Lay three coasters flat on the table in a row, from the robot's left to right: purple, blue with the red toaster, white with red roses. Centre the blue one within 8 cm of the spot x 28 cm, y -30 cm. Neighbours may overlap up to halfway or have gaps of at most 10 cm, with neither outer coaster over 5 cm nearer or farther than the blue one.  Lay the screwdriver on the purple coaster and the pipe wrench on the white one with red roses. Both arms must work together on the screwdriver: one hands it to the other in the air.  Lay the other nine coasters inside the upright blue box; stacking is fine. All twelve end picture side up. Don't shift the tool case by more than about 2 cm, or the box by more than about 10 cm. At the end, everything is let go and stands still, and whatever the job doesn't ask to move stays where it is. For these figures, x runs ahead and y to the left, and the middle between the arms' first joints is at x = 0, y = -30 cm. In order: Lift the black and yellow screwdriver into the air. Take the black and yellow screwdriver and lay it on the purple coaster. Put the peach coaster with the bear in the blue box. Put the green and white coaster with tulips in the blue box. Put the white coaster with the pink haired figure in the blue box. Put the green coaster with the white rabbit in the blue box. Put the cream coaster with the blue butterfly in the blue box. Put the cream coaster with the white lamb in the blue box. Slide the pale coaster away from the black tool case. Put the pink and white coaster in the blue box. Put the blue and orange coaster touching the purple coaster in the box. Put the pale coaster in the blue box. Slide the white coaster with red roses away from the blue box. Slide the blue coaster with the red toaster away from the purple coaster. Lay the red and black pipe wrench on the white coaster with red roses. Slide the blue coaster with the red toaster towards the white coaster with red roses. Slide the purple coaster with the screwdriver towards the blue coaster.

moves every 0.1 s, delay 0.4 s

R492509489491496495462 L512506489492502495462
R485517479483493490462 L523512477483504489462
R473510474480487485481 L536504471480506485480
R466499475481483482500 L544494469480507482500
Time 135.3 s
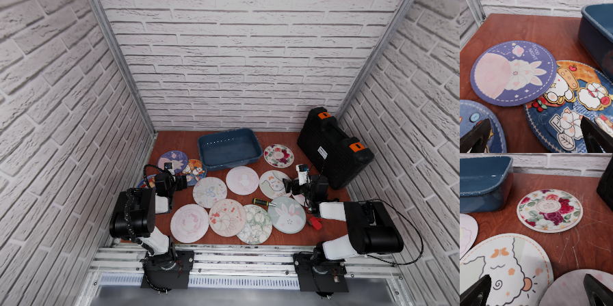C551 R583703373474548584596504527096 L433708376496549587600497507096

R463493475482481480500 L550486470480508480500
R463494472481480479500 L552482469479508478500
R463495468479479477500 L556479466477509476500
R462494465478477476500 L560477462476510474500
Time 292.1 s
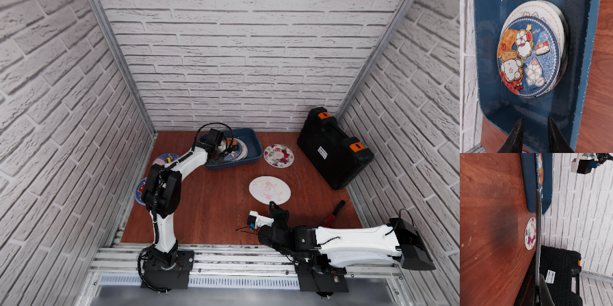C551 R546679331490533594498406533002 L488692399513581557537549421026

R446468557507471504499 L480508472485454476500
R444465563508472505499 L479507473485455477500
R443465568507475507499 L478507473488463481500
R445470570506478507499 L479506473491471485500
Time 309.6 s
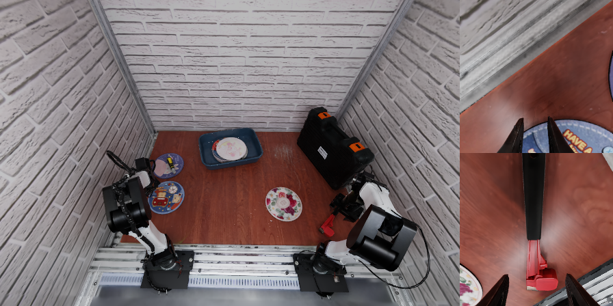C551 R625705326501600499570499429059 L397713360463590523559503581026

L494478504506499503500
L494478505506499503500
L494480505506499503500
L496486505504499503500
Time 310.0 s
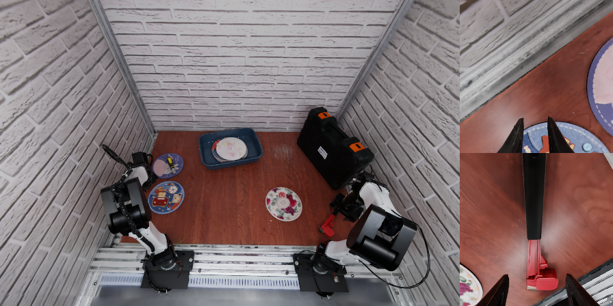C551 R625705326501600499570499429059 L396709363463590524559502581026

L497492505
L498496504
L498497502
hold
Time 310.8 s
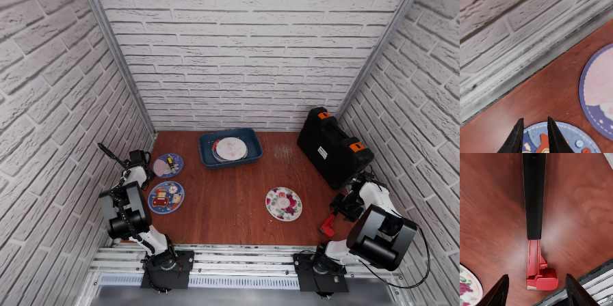C551 R625705326501600499570499429059 L395704364460587529558500582026

hold
hold
R503509507503500499500 L501502490500492500540
R507518513506500497500 L502505479499483500540
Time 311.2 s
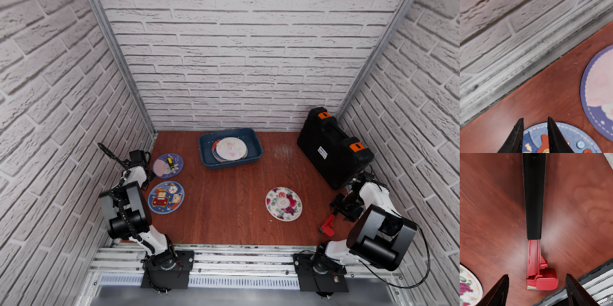C551 R625705326501600499570499429059 L395704364460587528558500582026

R505534511505500498500 L508510463498470499525
R501547505503500499500 L516516448497461497500
R497542498500500501500 L515522452497457495500
R496531496499500501500 L509522461498454495500
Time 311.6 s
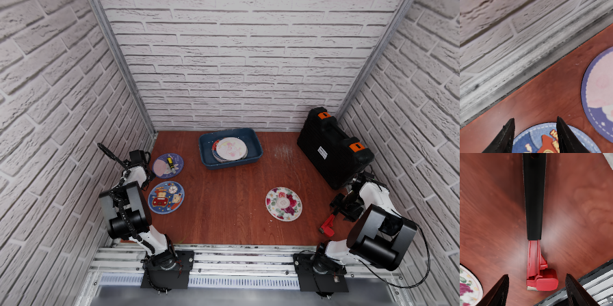C551 R626705327502600501570499429059 L394703363457586527553500585066

R497515498 L502525477499460496500
R496509497500500501500 L499529489499467496500
R495506495499500501460 L500528494499479497500
R495506494498500502460 L501524494498489498500
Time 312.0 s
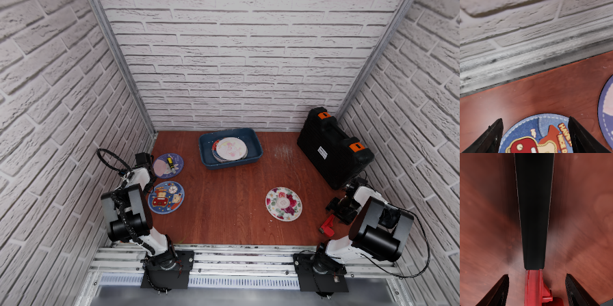C551 R626718327501600500570499429059 L397706353453588511518497598070

R495506494498500502461 L501521493497495499500
R495506494498500502480 L502521493497498500500
R494506492497500502480 L503522490495498499500
R493506491497500502480 L504523487494499499500
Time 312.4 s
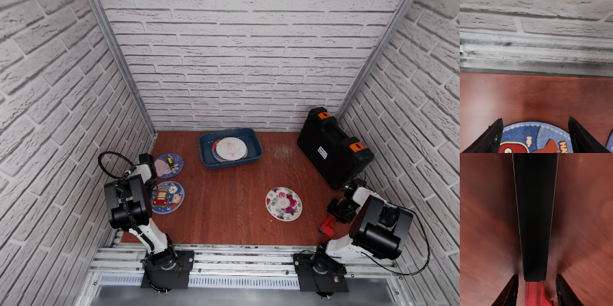C551 R626719328501600501570500428021 L396712353454589501493495600070

R492500488495500503490 L504523486493499499500
R490494485494500504490 L505522485493500498500
R491480486495500503490 L505520485493500498500
R490468486494500504490 L505519484493500498500
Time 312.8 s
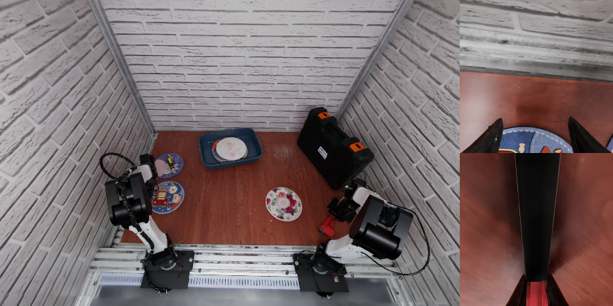C551 R626719328501600501570500428021 L396714355453588503491492599070

R495461494498500501490 L505518484492500498500
R502460504503500498490 L505517484492500498500
R502472503503500498490 L505516484492500498500
R499483499 L505515484493500498500
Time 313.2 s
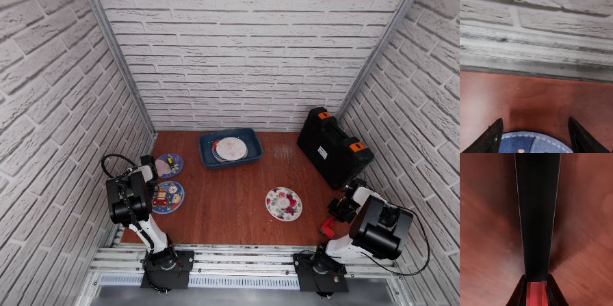C551 R625716325499600497570499428021 L395716355453588503491492599070

R497491496 L505514484493500498500
R498492497 L505514484493500498500
R499492499 L504512486493500498500
R500492500 L503508490495500499500
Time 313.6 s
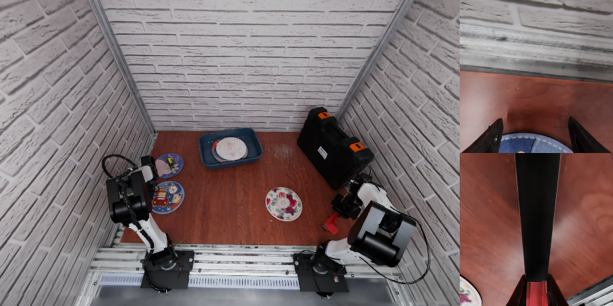C551 R626708327500600500570500428021 L396717355453588502491492599070

R501494501 L503505493496500499500
R501496501 L503505494497500499500
L503505495497500498500
L504504496
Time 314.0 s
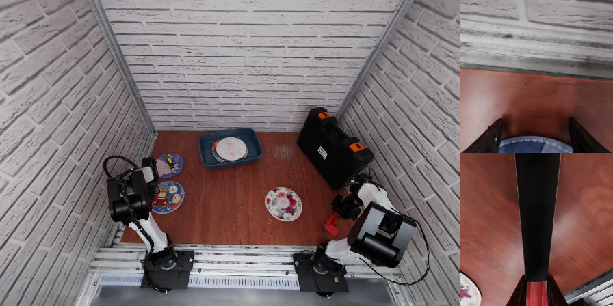C551 R625707326500600499570500428021 L396719352454589499490496599070

L504504496
L504504497
L504504498
L504504498
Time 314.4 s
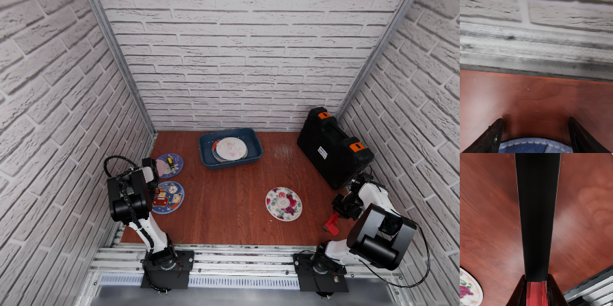C551 R625706326500600500570500428021 L396719351453588498490498600070

R488499504500501500490 L514508493497500494500
R476498508500503500490 L524512488495500491500
R451496517 L528511490496500491500
R432495523500501501490 L529510493497500492500
R420499526500501501490 L532509497499501492500
R419501528501503501490 L536509499499503491500
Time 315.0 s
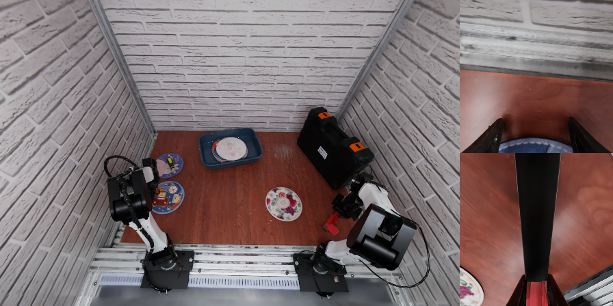C551 R623706327501600500569500428021 L397720351453588496491499600070

R419508531502505501490 L541509501499504491500
R420515533501505501490 L544509502499505490500
R432525530501504501490 L547509502499506490500
R445530528503504501490 L548508502499507490500
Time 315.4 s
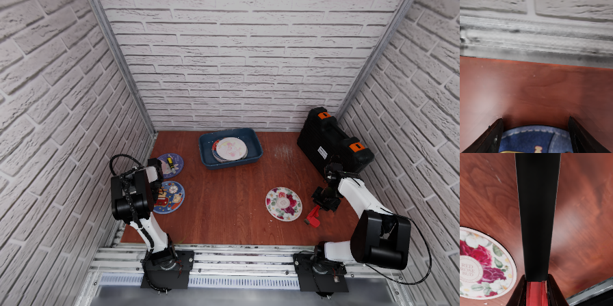C551 R598704336500600502576501435021 L401720351451587495491501600070

R469534518503504501490 L549508502499507489500
R487535509501503500490 L549508502499507489500
R497529502500502499490 L549508503499506489500
R501526494497501498490 L549507503498507489500
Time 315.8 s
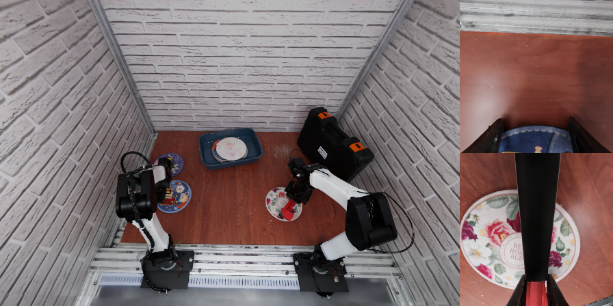C551 R574709345499600502578502438021 L411720353450587498496501600070

R502520491497501498535 L549507504498507490500
R503515492497501498535 L548507504498507490500
R504513490496500498528 L547506504498506491500
R505513487495500497500 L547506504498506490500
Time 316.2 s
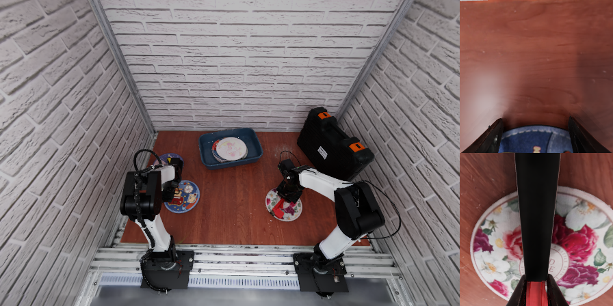C551 R571716347498600503577503436021 L422720354451587501504501600070

R506503484494499496500 L548506503498506490500
R508493483493498495500 L548505502498506491500
R516474491500492493500 L548505501498506491500
R522457503508485492500 L547505501498506491500
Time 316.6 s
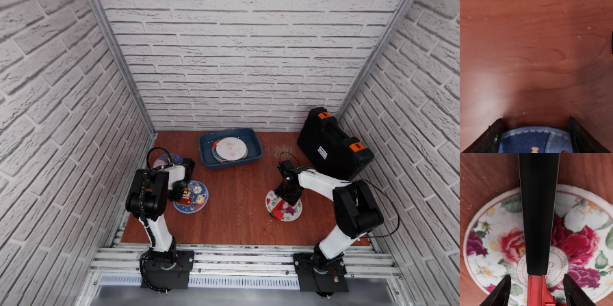C551 R571716347499600503576503435055 L433720356452587505511501599070

R537452514520472489500 L547505500498505492500
R551456520527463486500 L547504500498505492500
R561464517529458482500 L547504500498505492500
R562471513529456480500 L547504499497505492500
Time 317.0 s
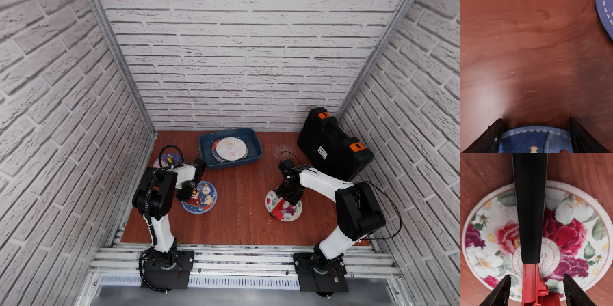C551 R572709347500600505579503439055 L444720357453588508518501598070

R550482510523463482500 L547503499497505492500
R537489509517470485500 L547503499498505492500
R518500507508479490500 L547503498498505492500
R506508505503487494500 L546503497498505493500
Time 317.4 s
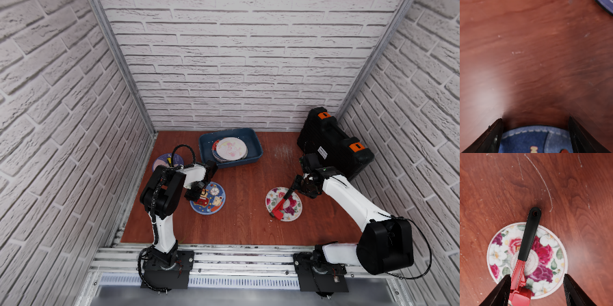C551 R590691351504593537594509467055 L455720357454588511524501597070

R500511504500492496500 L546502497498505493500
R498512503500495498500 L546502497498505493500
R499511503500497499500 L545502496498505493500
R499511503 L545501496497506493500
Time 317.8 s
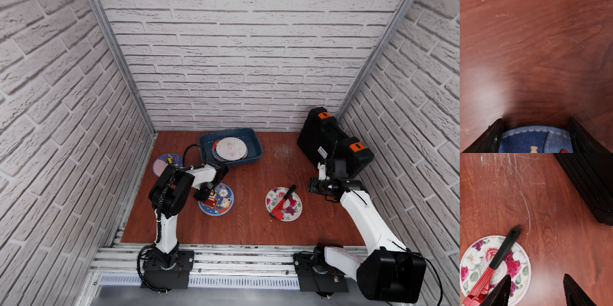C551 R601686352506587550599501487055 L467720357455588513530501596070

R499511503 L545501495497506494500
R499511503 L545501494498506494500
R499509503 L545501493498505494500
R499505503 L545500492498505494500
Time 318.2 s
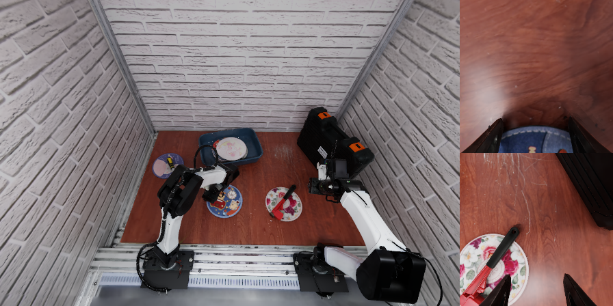C551 R601687352505587550599500489055 L478720356456589516536501593070

R499503502 L537500492497503495500
R499502501 L529500493497501496500
L517494496498500497500
L511488498499500497500
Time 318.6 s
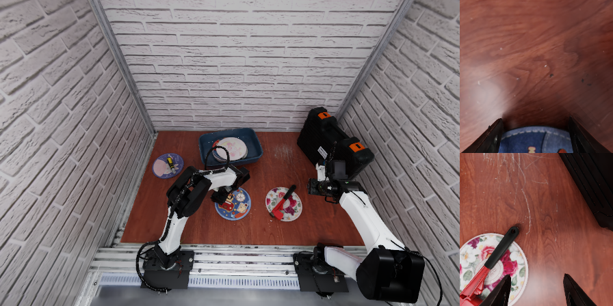C551 R600689352505587550600500490055 L489720355458589519542501591070

L507483498
L505477497499501498500
L505464499
L505452501500501498500
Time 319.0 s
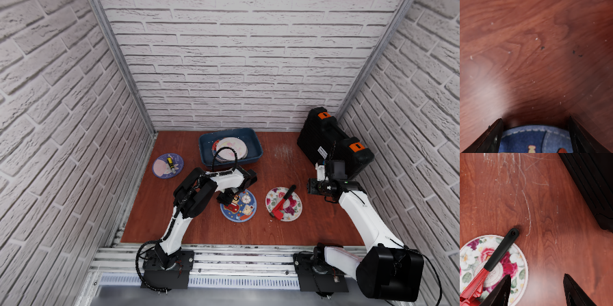C551 R600689353505586550600500490055 L494720353458589518543502590070

L505446508503501495500
L503444512505500493500
L501455509505500494500
L501467507504501495500
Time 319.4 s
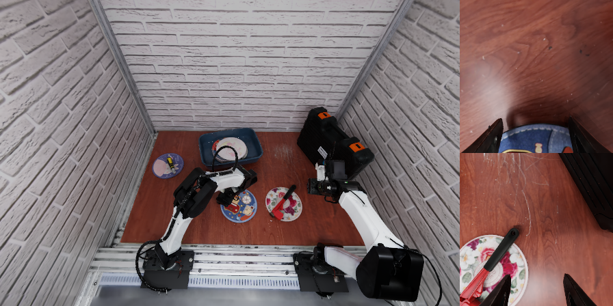C551 R600689353505586550600500490055 L493717352456589514543507590070

L501477505503501496500
L502480505503501496500
L503481505503501496500
L503481506503501496500
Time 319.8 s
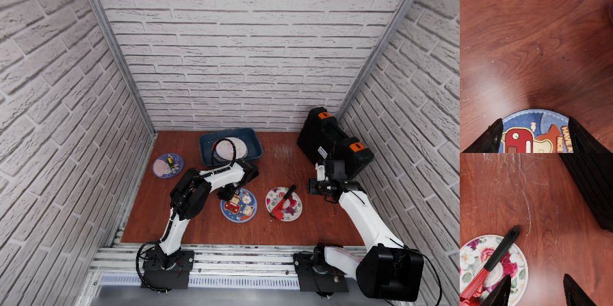C551 R600689353505586550600500490055 L494707353459590516543503590070

L503482506503501496500
L503486505503500496500
L502493502
hold
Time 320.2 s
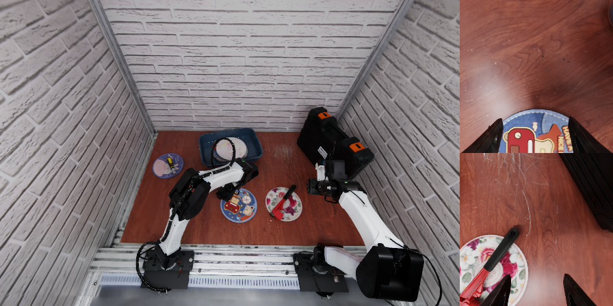C551 R600689353505586550600500490055 L494706353459590517544503590070

L501503500
L501503500
L501503500
L501503500
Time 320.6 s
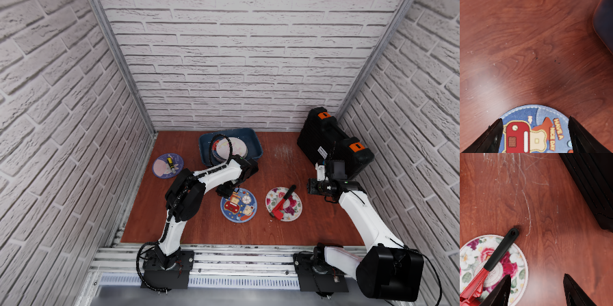C551 R600689353505586550600500490055 L494702355462591519544499590070

L501502500
L501502500
L501502500
L501502500
L501502500
L501502500
L500502500
L500502500
L500502500
L500502500
L500502500
L493500511501505501500
L486498522502509501500
L465493538503514502500
L447487549505517504500
L436479556506520504500
L436472560508522503500
L438474561509524503500
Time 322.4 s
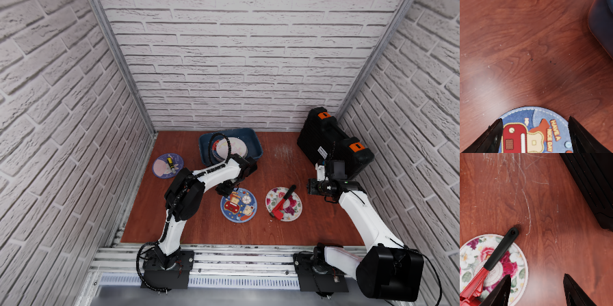C551 R600689352505587550600500490055 L492703359464591520548500588070

L438480559508525504500
L439485558507526505500
L440487558506526504500
L442487557506526503500
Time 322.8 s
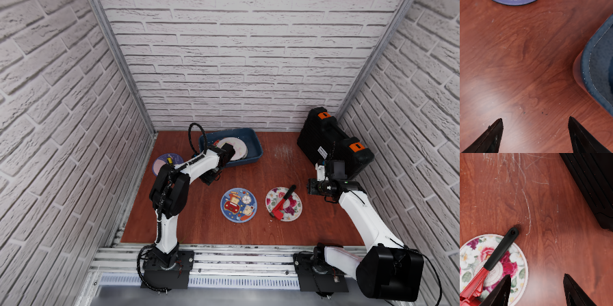C551 R600689352505587550600500490055 L470700376466590527559498581070

L443489558506526503500
L444491560505526503500
L444492561505525503500
L443491562506525504500
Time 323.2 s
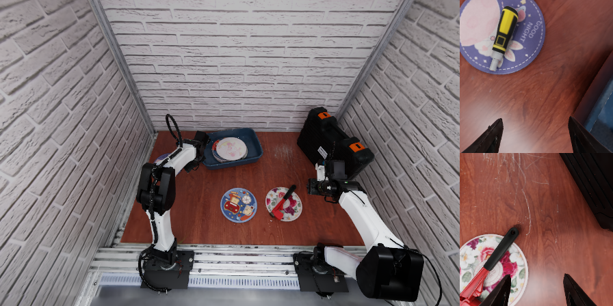C551 R600689352505587550600500490055 L447698391469589534572498570070

L442489562508524504500
L446498560509521505500
L451508557511517506500
L466529543509513505500
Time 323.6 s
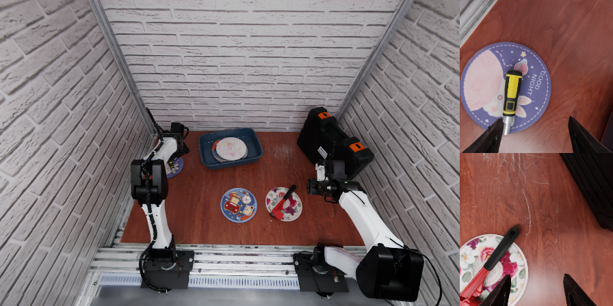C551 R600689352505587550600500490055 L425698407475588540583498556070

L477544532507510505500
L489538520505507503500
L495528513504504502500
L499515510505503502500
